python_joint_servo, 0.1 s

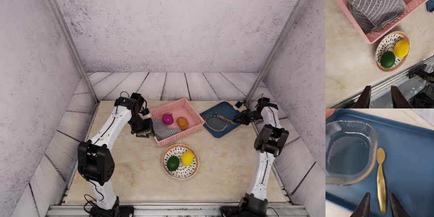R joints -23 153 140 -66 -40 -71, 545 -423 53, 39 53 -75, 78 -62 -2, 28. L joints -17 103 99 -80 28 -14, 317 132 207, -4 -47 -88, -6 -88 47, 28. Camera -130 72 907, 67 0 -74, 0 -100 0
right.servo_j([-0.400, 2.673, 2.446, -1.157, -0.696, -1.238])
right.gripper.move(0.028)
left.servo_j([-0.288, 1.800, 1.735, -1.402, 0.492, -0.237])
left.gripper.move(0.028)

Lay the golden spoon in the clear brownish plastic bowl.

right.servo_j([-0.396, 2.690, 2.414, -1.099, -0.718, -1.234])
